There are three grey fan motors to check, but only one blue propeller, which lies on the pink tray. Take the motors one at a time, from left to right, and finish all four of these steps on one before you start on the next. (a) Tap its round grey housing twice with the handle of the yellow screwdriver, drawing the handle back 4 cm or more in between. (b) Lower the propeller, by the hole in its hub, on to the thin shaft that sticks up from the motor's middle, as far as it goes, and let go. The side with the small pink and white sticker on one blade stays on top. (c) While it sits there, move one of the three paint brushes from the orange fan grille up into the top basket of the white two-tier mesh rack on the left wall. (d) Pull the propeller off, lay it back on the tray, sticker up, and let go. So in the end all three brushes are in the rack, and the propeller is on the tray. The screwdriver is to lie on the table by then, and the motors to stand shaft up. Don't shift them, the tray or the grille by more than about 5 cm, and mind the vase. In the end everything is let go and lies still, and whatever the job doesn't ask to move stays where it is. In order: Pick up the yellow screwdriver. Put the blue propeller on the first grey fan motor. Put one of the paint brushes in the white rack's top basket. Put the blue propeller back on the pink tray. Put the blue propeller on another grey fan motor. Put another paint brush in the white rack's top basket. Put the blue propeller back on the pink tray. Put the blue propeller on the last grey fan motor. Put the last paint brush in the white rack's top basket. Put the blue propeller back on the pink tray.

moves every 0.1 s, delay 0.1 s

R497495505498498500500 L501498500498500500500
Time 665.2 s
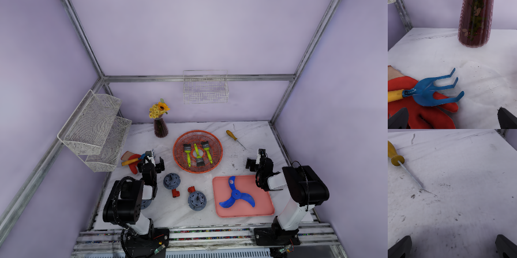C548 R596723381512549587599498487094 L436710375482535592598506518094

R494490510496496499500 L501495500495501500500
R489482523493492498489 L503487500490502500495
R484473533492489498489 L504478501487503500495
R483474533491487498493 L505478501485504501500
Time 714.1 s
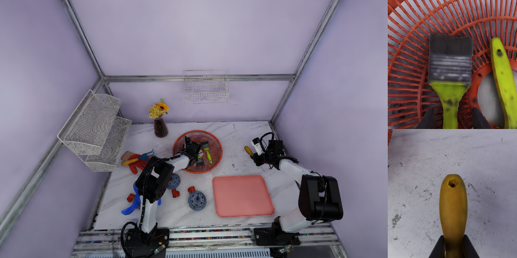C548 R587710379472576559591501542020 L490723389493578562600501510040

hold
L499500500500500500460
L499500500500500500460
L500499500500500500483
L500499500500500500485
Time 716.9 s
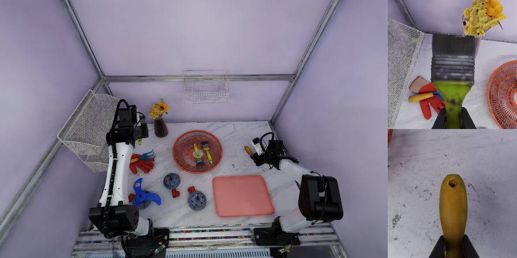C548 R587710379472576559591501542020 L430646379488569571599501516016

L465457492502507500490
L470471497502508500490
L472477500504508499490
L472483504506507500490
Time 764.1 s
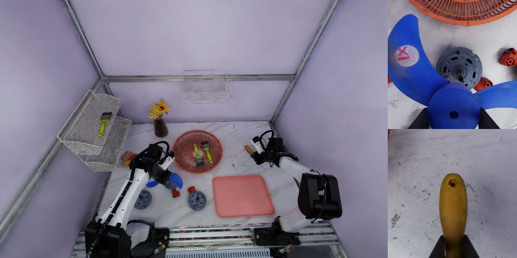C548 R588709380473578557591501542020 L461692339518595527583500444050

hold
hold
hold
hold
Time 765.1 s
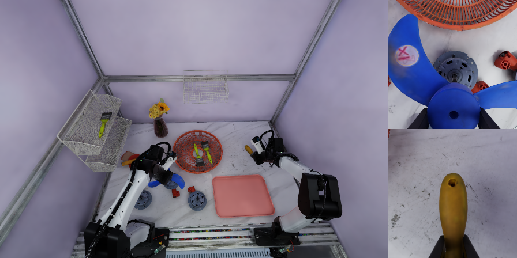C548 R588709380473578557591501542020 L464694339521594528582499442050

L507507513503498501490
L505506513503497501490
L504507511503497501490
L502508509502497501490
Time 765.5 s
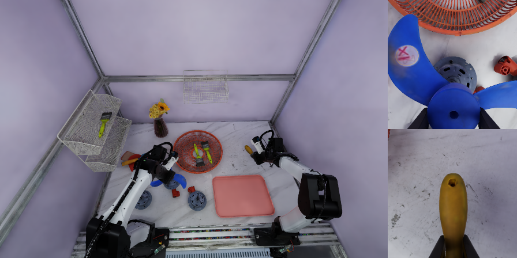C548 R588709380473578557591501542020 L466696341521593529582499442050

L501508508502498502490
L500505507502498502490
L500503507502498502490
L500502507502498502490
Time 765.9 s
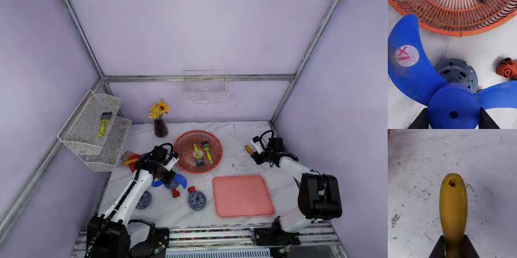C548 R588709380473578557591501542020 L466697342521593529582499443050

L500502506
L500502506
L500502505
L500501503
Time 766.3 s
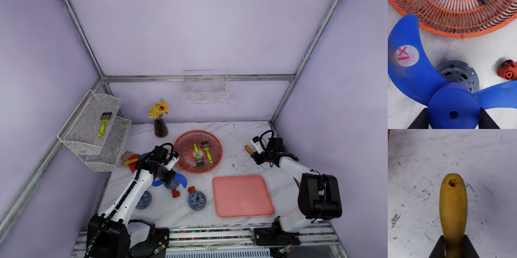C548 R588709380473578557591501542020 L466698343520593530582501443050

hold
hold
hold
hold
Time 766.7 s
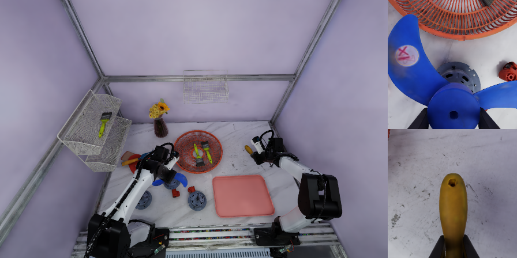C548 R588709380473578557591501542020 L466698343519593531583501444050

L500502499499500500490
L499503499498500500490
L499506499497500500490
L499508499496500501490
L499510499495500501490
L499511499495500501490
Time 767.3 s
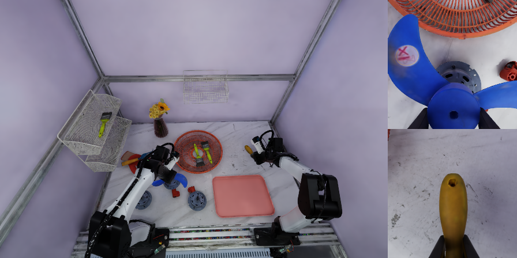C548 R588709380473578557591501542020 L466700343518594528583500444050

L499511499497500501490
L499511500
L499511500
L499510501501500499490
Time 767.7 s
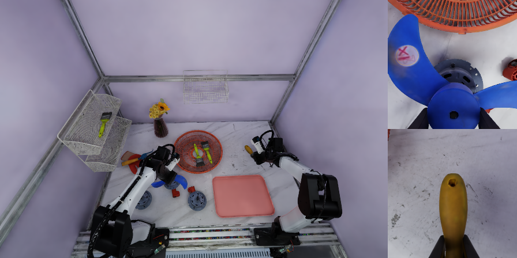C548 R588709380473578557591501542020 L466703342517595525583499444050

L500510501
L500508502502500499490
L500507502
L499507502
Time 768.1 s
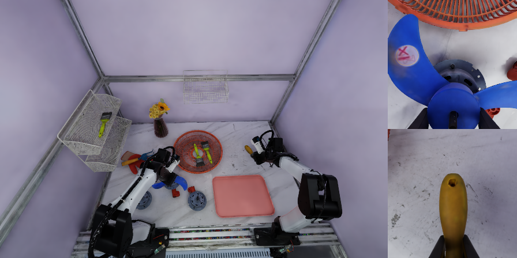C548 R588709380473578557591501542020 L466707342518595525583500444050

L499505502502500499490
L499502502
L499502502
L499502501
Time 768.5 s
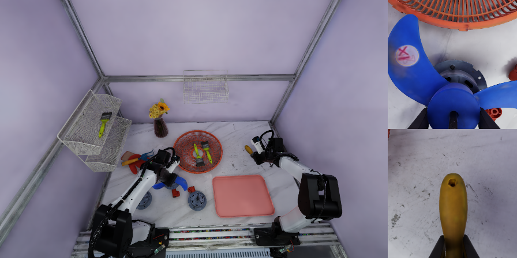C548 R588709380473578557591501542020 L466708342518595526583500444050

L499502501
L500502501
hold
hold
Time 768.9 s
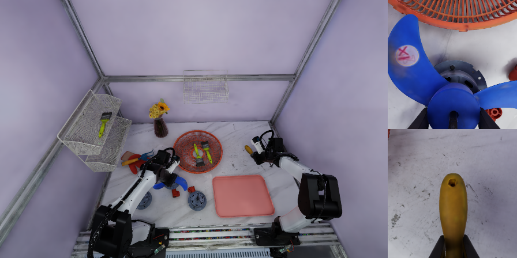C548 R588709380473578557591501542020 L466708342518595527583500444050

hold
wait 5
L499501501500500500514
L499501501500500501512
L499501501500500501511
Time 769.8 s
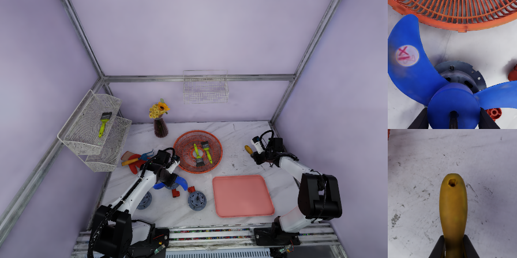C548 R588709380473578557591501542020 L467708343519594527583500444062

hold
L499498499
L499498499
L500491499
L500485499
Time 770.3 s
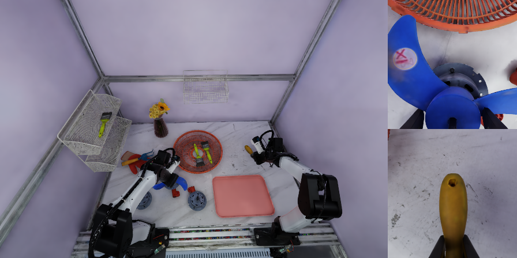C548 R588709380473578557591501542020 L467709343519594527583500444062

L500471499
L500460500
L508460507502496500500
L515466512503491501500
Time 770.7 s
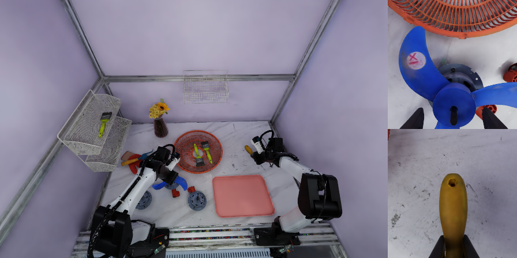C548 R588709380473578557591501542020 L467701344519594528583500444062

L523483518503485501500
L528497523503481501500
L528505528504477501495
L529502535508475500495
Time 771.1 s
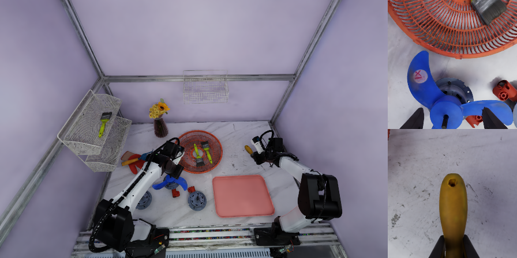C548 R588709380473578557591501542020 L475698350512594531589504454060

L530497540511474498495
L531495542513474497500
L531496542514474497500
L531497541514475497500
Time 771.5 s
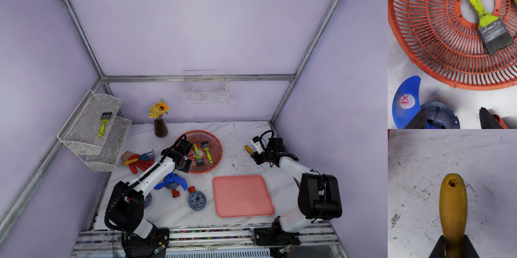C548 R588709380473578557591501542020 L484700359505592538595507470056

L532498541515475496500
L531499540515475496500
L530501539515476495495
L528501536514478495495
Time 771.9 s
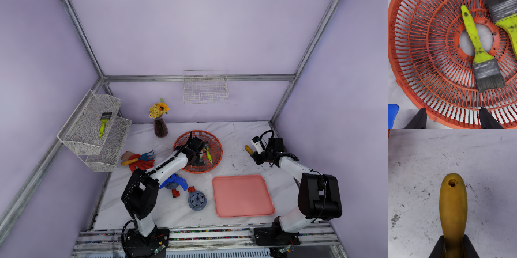C548 R588709380473578557591501542020 L495704372496587549599508493054

L520499528512482496500
L516498524511485496500
L514498520510487497500
L514499519510488497500
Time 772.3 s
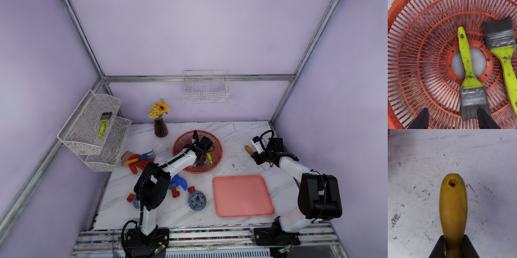C548 R588709380473578557591501542020 L500706379492584554600506507051

L514501517509490498500
L512500513507492498500
L509497511506493499500
L508497510506494499500
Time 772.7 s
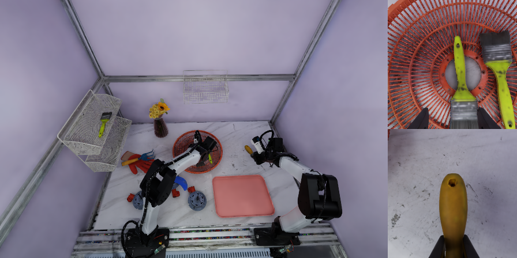C548 R588709380473578557591501542020 L504708383489581558599503515051

L507499508506495499500
L507502507505495499500
L508503508505495499500
L507503507504496500500
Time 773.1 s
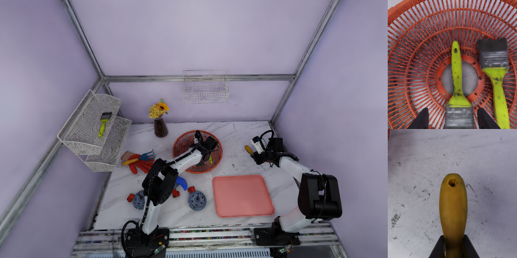C548 R588709380473578557591501542020 L505709385487579560598502518051

L506500506504497500500
L505497505504497500500
L505495504504498500500
L505495504503498500500
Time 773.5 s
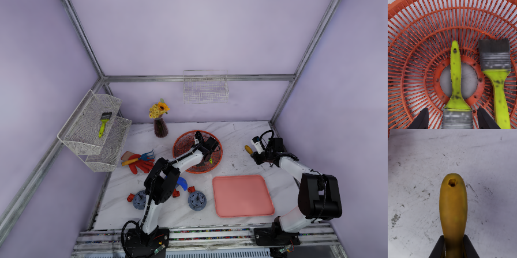C548 R588709380473578557591501542020 L505710386487579560598502519051

L505496503503498500500
L504497503503498500500
L502499501
hold
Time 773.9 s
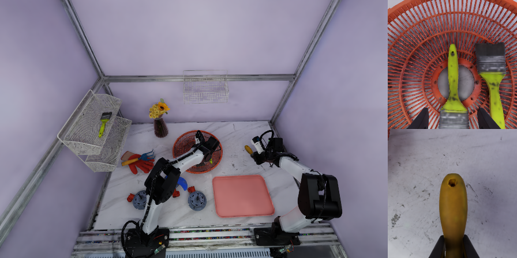C548 R588709380473578557591501542020 L506709386486578561598501520051

hold
hold
hold
hold
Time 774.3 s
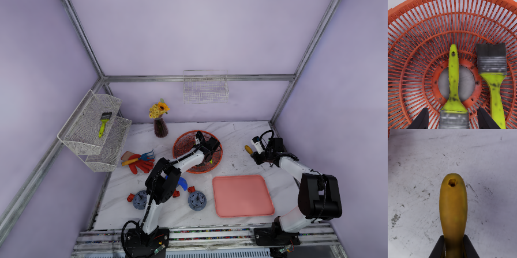C548 R588709380473578557591501542020 L506709386485577562598502521051

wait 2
L500507504499500500493
L499513508499500500493
L497522513499500500490
L497525513499500500494
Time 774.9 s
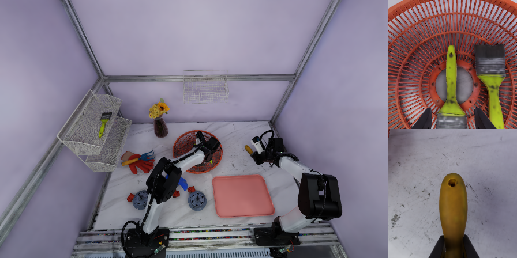C548 R588709380473578557591501542020 L507711388485577562598501521044

L495523514
L494519513
L495516511
L497513508
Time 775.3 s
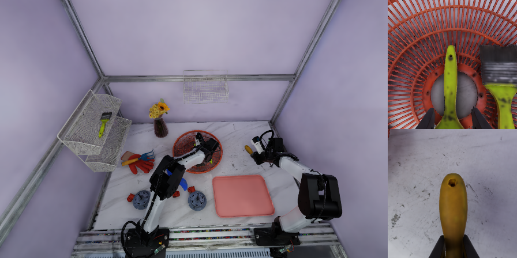C548 R588709380473578557591501542020 L506717391484577562597501523039

L497512506
L497512505
L497512505
L496511503
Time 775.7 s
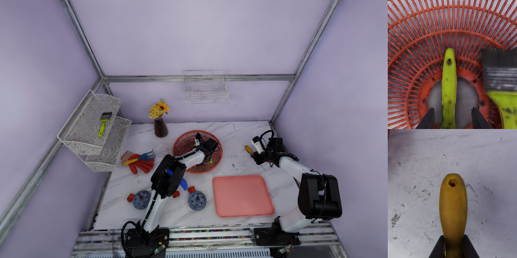C548 R588709380473578557591501542020 L506720393484576563597501523039

L496511503497502499500
L497511503497502499500
L497510502497502499500
L497510501497502500500
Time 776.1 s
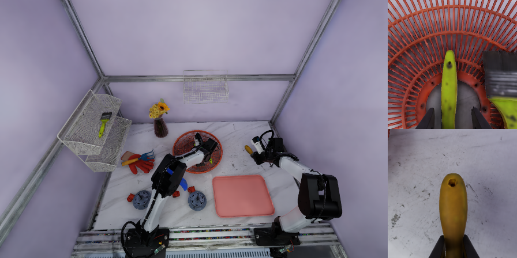C548 R588709380473578557591501542020 L506721395484576563597501523039

L498508500497502500500
L498506500497502500500
L498506499497502500500
L498505500497502499500
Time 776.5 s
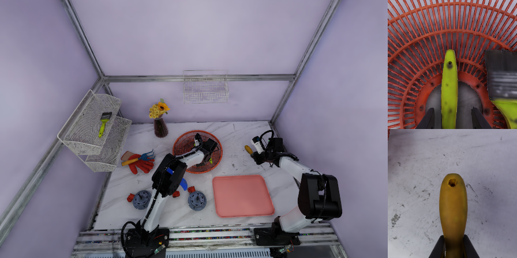C548 R588709380473578557591501542020 L505722395484576563597501523039

L498505499
L498504499
L499503498
L500502498
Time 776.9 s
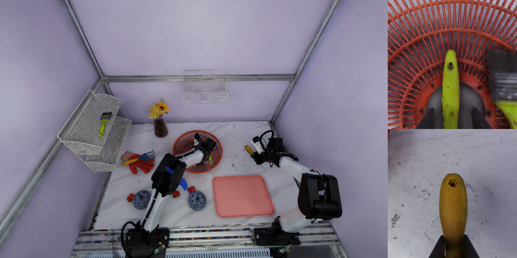C548 R588709380473578557591501542020 L505723395486578562598500522039

L499502498
L499502498
L499502498
L499501499
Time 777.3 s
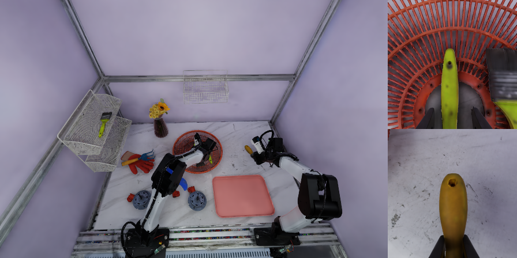C548 R588709380473578557591501542020 L505723395486578561598500521039

hold
hold
hold
L500500500501500501461
L500500500501500501461
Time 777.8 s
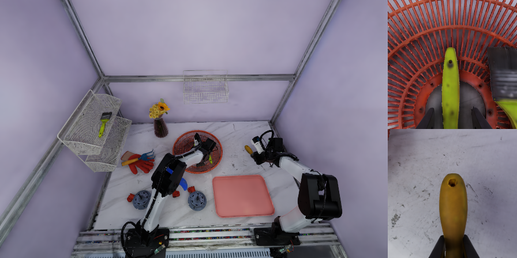C548 R588709380473578557591501542020 L505723395486578561598501521017

L500500500501500500483
L500500500500500500485
L500500500500500500485
L500500499500500500485
L500492500
L500484500
L499464499
L497444499
